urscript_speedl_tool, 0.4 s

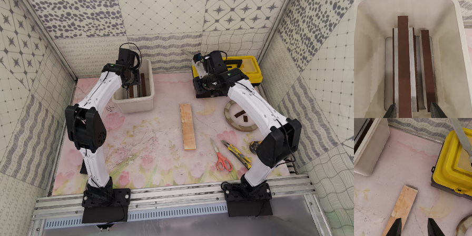R 95 647 573, -30 75 60, 89 0 45, 31. L -225 717 660, -8 79 60, 99 0 14, 39. Camera 920, 0 85 52, 100 0 0

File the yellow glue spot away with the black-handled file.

speedl(in_tool([0.000, 0.000, 0.000, 0.00, 0.00, 0.00]), a=5) # right
rq_move(169) # right
speedl(in_tool([-0.001, 0.001, 0.000, 0.00, 0.00, 0.00]), a=5) # left
rq_move(145) # left
